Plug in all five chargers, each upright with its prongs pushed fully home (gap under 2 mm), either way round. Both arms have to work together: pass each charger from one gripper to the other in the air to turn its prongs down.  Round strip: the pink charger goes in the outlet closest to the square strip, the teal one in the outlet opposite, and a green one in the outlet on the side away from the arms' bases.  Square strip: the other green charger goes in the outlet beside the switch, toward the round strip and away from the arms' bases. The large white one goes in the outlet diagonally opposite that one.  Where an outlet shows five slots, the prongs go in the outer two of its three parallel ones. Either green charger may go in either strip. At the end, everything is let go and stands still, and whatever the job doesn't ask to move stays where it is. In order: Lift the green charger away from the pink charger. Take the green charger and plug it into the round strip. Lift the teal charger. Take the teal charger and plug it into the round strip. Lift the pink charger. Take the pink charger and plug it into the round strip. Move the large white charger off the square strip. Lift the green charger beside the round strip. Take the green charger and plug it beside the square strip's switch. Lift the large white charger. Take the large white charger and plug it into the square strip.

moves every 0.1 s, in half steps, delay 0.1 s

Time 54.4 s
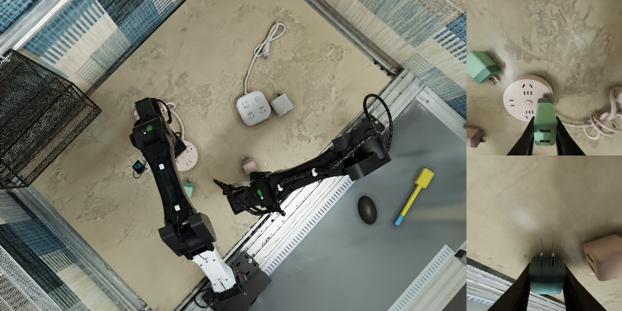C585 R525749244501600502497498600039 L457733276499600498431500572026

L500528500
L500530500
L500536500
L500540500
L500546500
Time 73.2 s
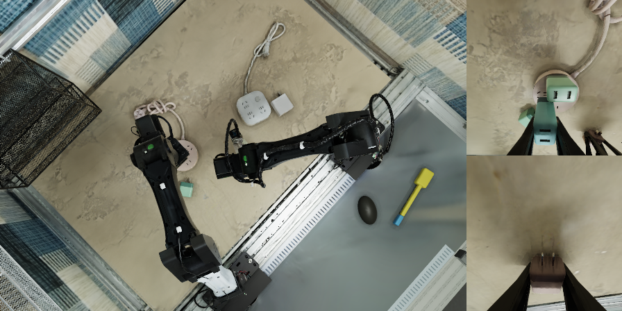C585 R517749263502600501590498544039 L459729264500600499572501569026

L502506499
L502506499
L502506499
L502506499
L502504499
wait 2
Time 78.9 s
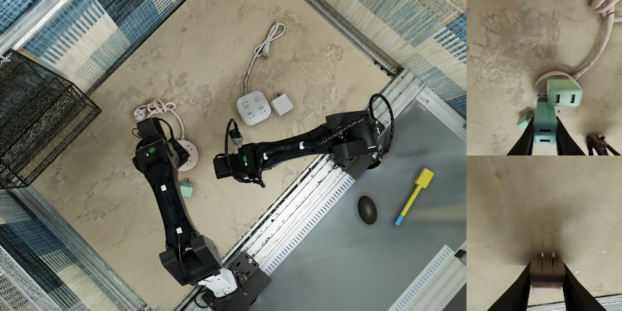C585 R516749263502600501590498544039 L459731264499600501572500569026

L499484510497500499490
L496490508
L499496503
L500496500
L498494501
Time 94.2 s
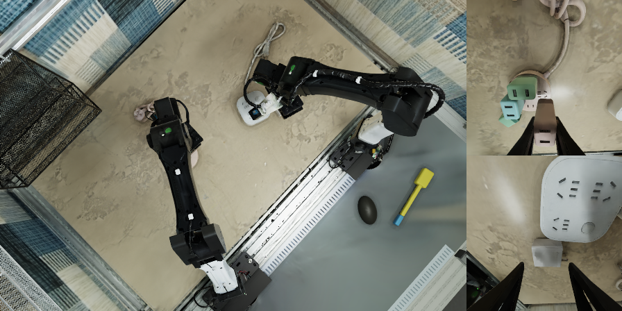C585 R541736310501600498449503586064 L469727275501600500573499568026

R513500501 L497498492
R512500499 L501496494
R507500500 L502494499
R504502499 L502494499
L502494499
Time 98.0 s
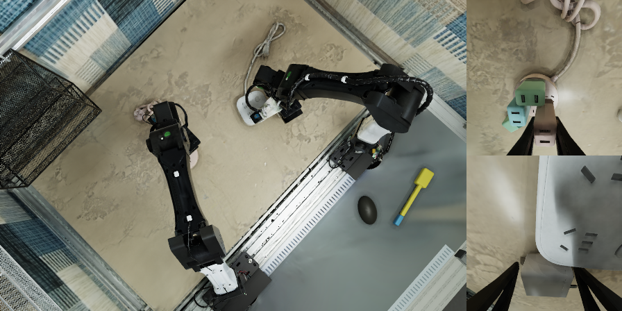C585 R543748311501600499446502584070 L466730273497600501572502569026

R500500500500500500460 L499502503
R500500500500500500460 L501504504
R500498500500500500460 L501506504
R500500500500500500460 L501510504
L501514504
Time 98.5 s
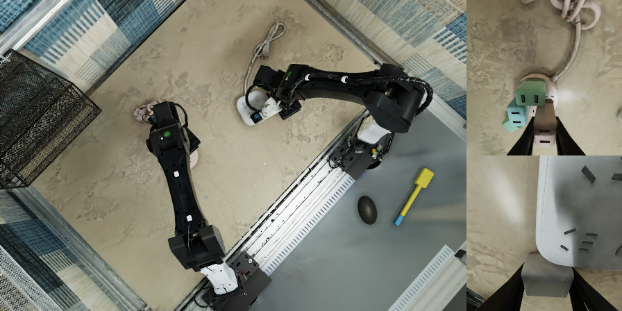C585 R543748311501600499446502584054 L466730273497600501572502569026

L499518503
L501522502
L501522502
L501526502
L500530500
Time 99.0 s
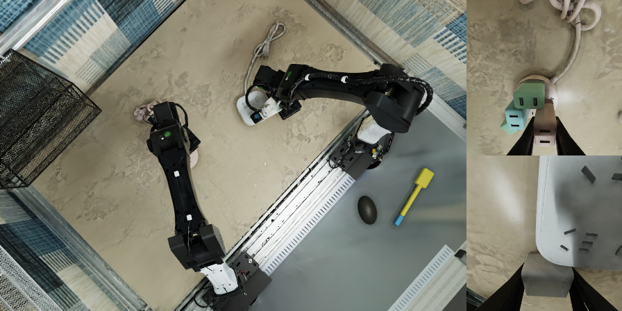C585 R543748311501600499446502584054 L466731274496600501572502569026

L502536499
L501536502
L501534502
L501528502
L500534500
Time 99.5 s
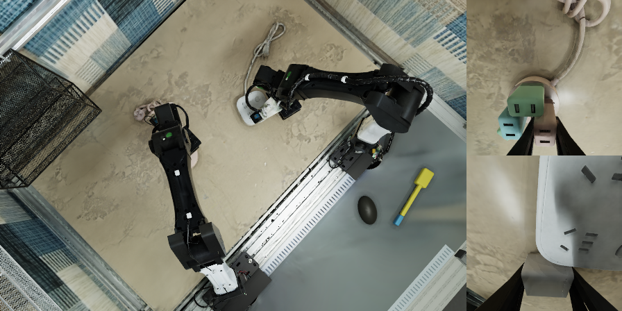C585 R543748311501600499446502584054 L466734273496600501572502569026

L501540502
L501546502
L501546502
L501546502
L501546502
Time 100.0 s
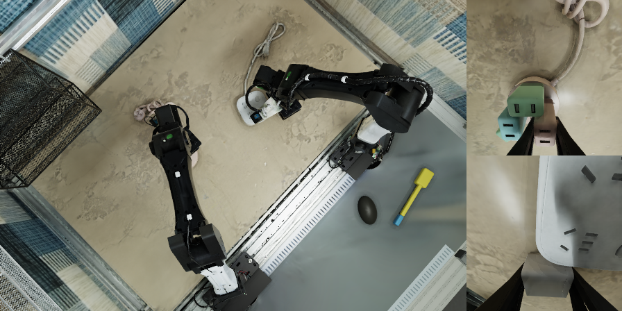C585 R543748311501600499446502584054 L466734273496600503572501569026

L501546502
L501546502
L500546500494502499490
L501544502
L501540502
L500534500494502499490
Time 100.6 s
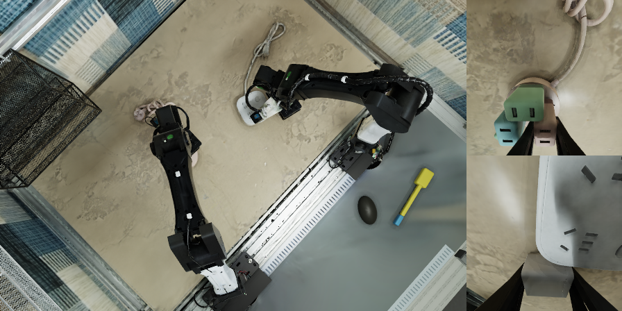C585 R543748311501600499446502584054 L466736273496600503572501569026

L500532500494502499490
L500532500494502499490
L500532500494502499490
L500532500494502499490
L500532500494502499490
L500532500494502499490
L500532500
L500532500
L500532500494502499490
R498478501 L500518500497500499514
R498456501 L500502500500500500508
R496430501 L500490500500500500507
R496410501 L502470496
R489412476502492503490 L502454496
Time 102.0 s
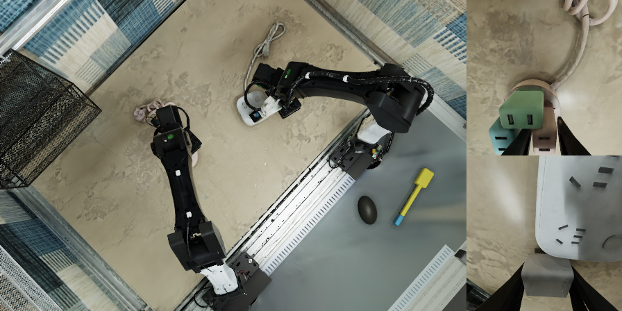C585 R542744312502600498446502584054 L466737274496600503572501569034

R484424451501484502490 L502442496
R476448403499468498490 L504430495
R469460370497456499490 L508424490
R471470351498454501490 L508414487
R475474346499456503490 L511406483
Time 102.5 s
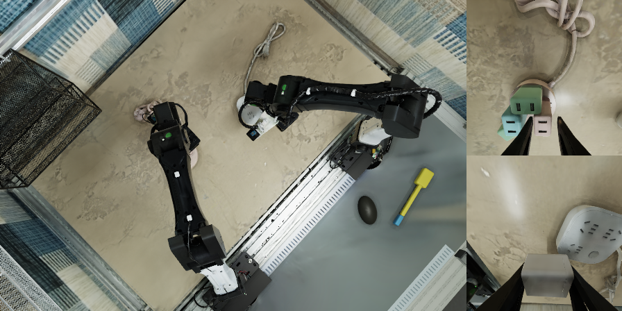C585 R536735297503600499430502571054 L465730276495600505572500569034

R478478347498474504490 L509418477496504498500
R478480347498492504490 L507436471495506496500
R466490372498536501490 L505456456497520495500
R457500392499574498490 L499458451501532494500
R449508426499602498490 L491462432511550495500
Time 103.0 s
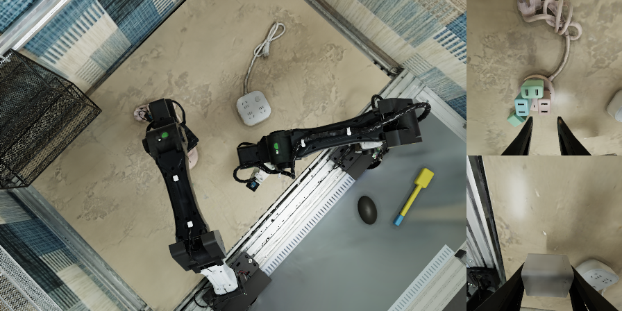C585 R531733266502600500420502560054 L465723273496600503575501567034

R447512446500612500490 L485460423523566495500
R459516463500598500490 L489474411534586497500
R466520470499580503490 L495486412544600502500
R478528478498552504490 L506508422546602508500
R483536482497532507490 L510520438549600513500
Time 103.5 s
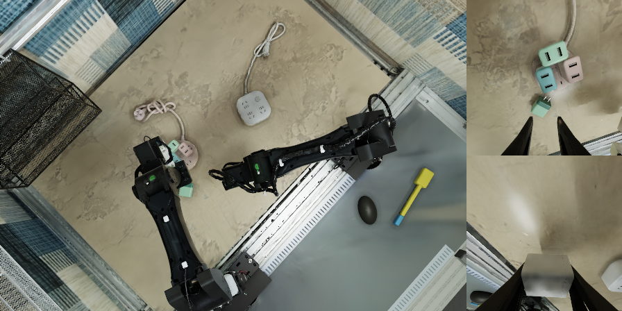C585 R524739257505600501463501593054 L462726250503599510594494534034

R486536486497518507490 L512528468546586515500
R492538488498510504490 L511532483542574516500
R492534488498504504490 L506522508536554515500
R492530488 L502512521531536511500
R495518489 L498490530526522507500
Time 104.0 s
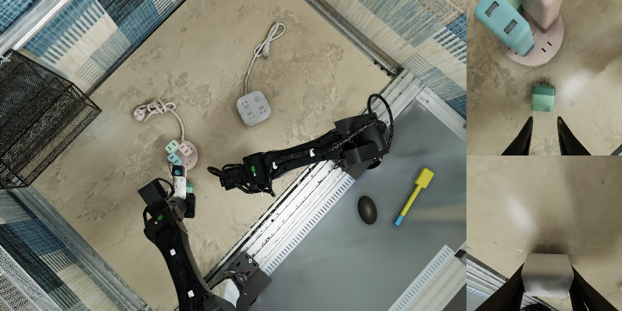C585 R523747257505600500472501596054 L465739237506597522600496492034

R495508489 L495476529522514505500
R496502491 L498470526518510502500
R496502491 L502470518514508500500
R496502491 L504472514513506498500
R496502491 L506472513512506497500
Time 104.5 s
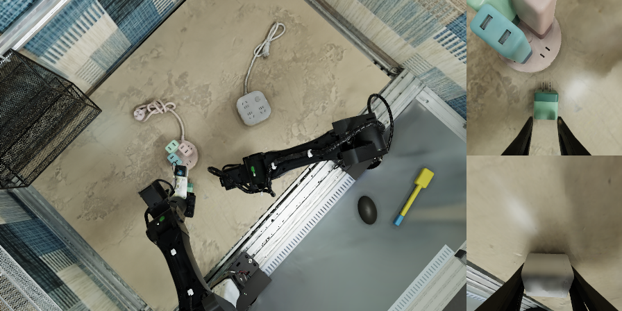C585 R523748257504600500472501596054 L464740239504596527599500486034

R496502491 L505476511511504498500
R496502491 L506484508506504498500
R496502491 L503490505
R497502492 L499494503
R497502495 L499494503
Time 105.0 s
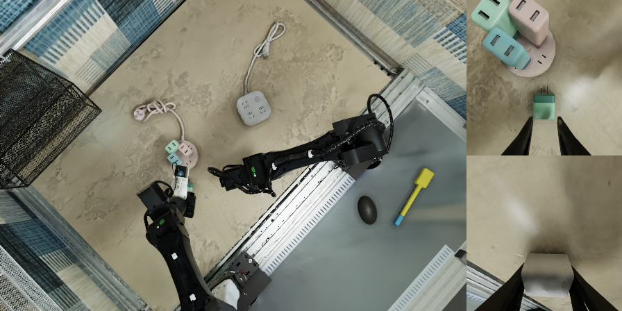C585 R522748256503600500473501596054 L465737240506595532599500484034

R498502497 L498496501
hold
hold
hold
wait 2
R500502500500500500523 L498500501500498500533
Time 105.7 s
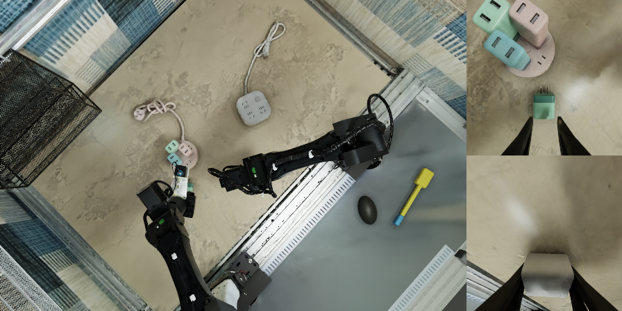C585 R522748256503600500473501596054 L465737240506595532599499483034

R500502500500500500523 L498500501500498500533
R500502500500500500520 L498500501500498500519
R502496503
R504496507
R504496507
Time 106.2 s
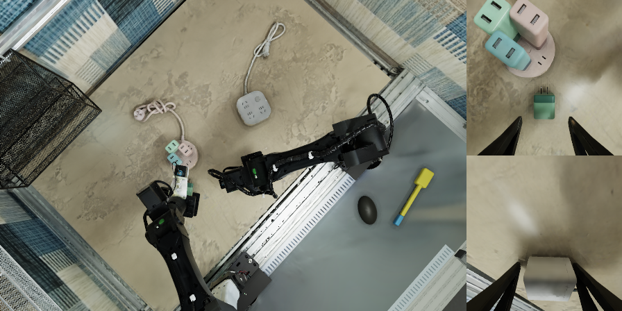C585 R521749255501600499472501596076 L465737241506595532599499483067

R504496507
R503496505 L500514507
R501496504 L500526514500500500500
R497474502 L500538519
R496454501 L500550519
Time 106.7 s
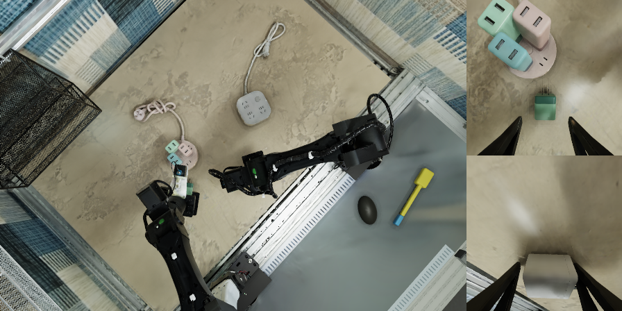C585 R523748255503600500472501596076 L465737241506594533599500484067

R496436501 L504554517
R498424501 L506556513
R502420506506488506500 L507558507
R501418509514474510500 L508558504
R499408517529446519500 L506546501
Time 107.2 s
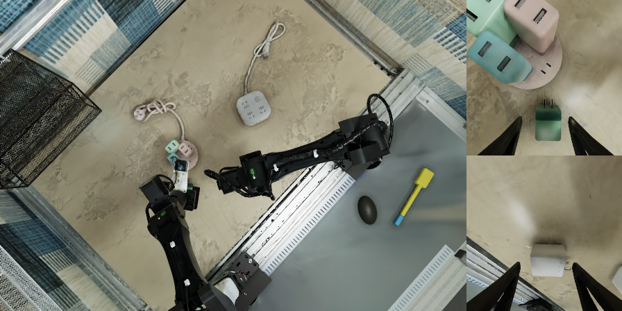C585 R521740255503600501471500596076 L464743245506594534599500484067

R494400523545424525500 L506534498
R490386525558406526500 L505526497
R484376530568400527500 L507526493
R483368535577400526500 L508526490493502500500
R484362537582402522500 L508526490493502500500
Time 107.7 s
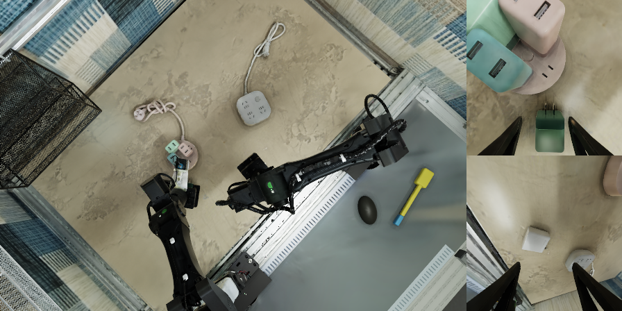C585 R520723256485596524432473568076 L464745247505594535599500484067

R487366538581414518500 L507524488493502500500
R487370535576424517500 L503516491
R490392533565444515500 L499506496
R494410528552458513500
R494432521537474512500
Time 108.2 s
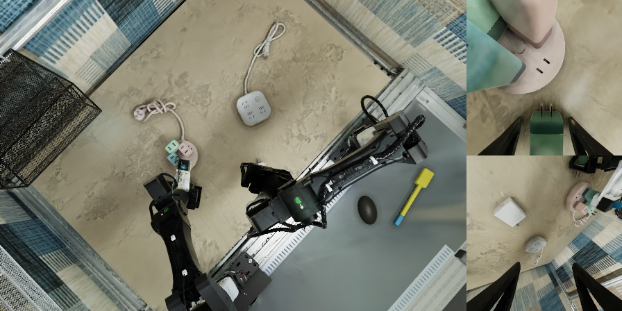C585 R518705259461580545413451512076 L465748245506595532599499484067

R494450516524486511500
R496460512514492510500
R497464509509496511500
R497468509507496510500
R497468507505498511500
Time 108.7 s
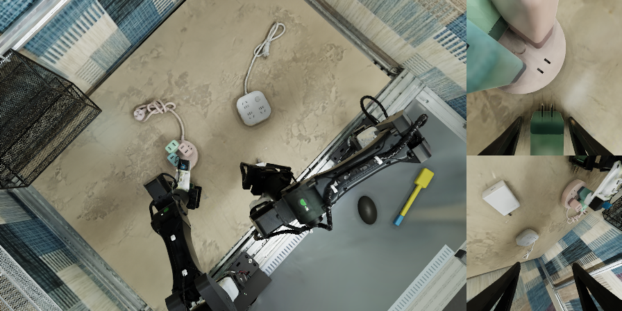C585 R518702260457575550413451500076 L465748245505595532599500484067

R497472507504498509500
R498478504501498509500
R498488501
hold
R498504497
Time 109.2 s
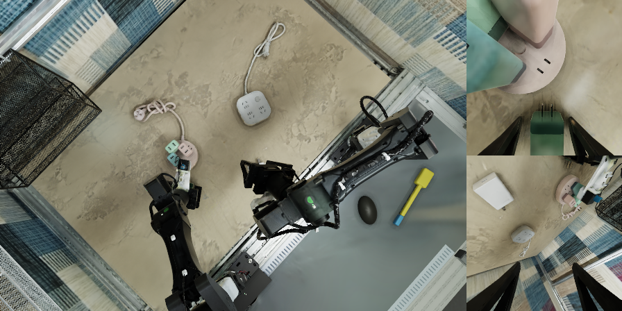C585 R518697262453572551415447498076 L465748245505595532599500484067

R498506497
R498506497
R499506498
R500506500
R500506500
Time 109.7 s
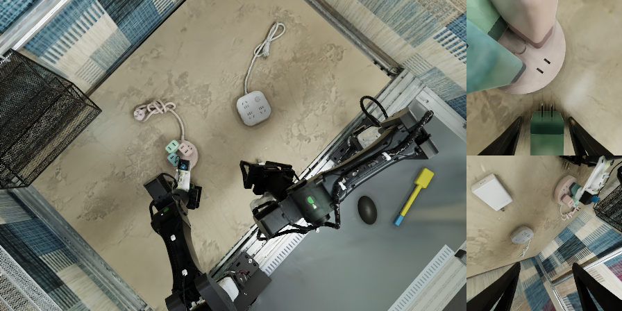C585 R517697261452572551416446498076 L465748245505595532599500484067

R503506501
R503506501
R503506501
R503506501
R500504500
hold
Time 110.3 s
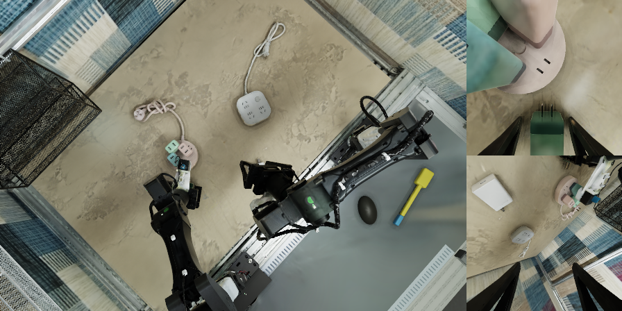C585 R517697261453572551416446498076 L465748245505595532599500484067

hold
hold
L500500500500500500460
L500500500500500500460
L500500500500500500460
L500500500502500499462
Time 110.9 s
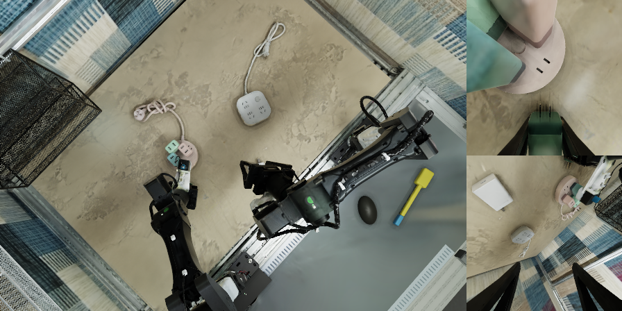C585 R517697261453572551416446498076 L465748245506595532599500483039

L500500500502500499462
L500500500500500500462
hold
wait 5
R487510492502508511482 L499480503
R475520483505514523482 L499460503
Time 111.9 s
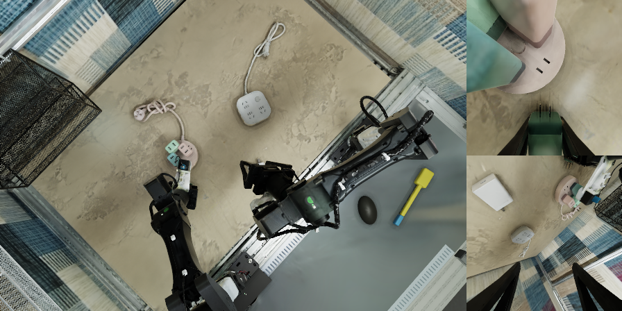C585 R517698261453572551416446498072 L465748245506595532599500483039

R458534477508520538490 L499436503
R447540478511524550500 L497416507
R450536497509520547500 L502414513506494498490
R454524511508516541500 L511424517503486493490
R469502515504512531500 L533432531496468476490
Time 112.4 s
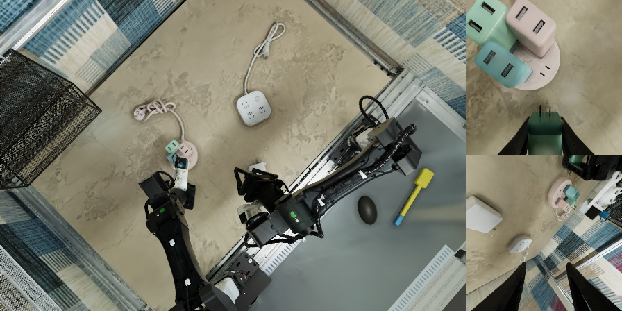C585 R511707257447562558425434501058 L465739246506595531599499484039

R477488513503508522500 L553432547492450462490
R486488512504508517500 L577426566482426444490
R493492512505506511500 L597432570473408429490
R496494512506506508500 L614440564459394424490
R498496511506506508500 L622442551449388423490
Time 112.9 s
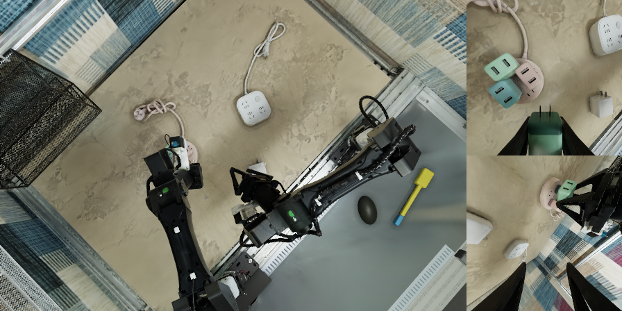C585 R508707257443558559431428503058 L475726260518594529596476517039

R499498510504504507500 L614448535445396431490
R501500509 L604454523444404441490
R501500504 L579466507450424454490
L562474500460440464490
L536482493472460475490
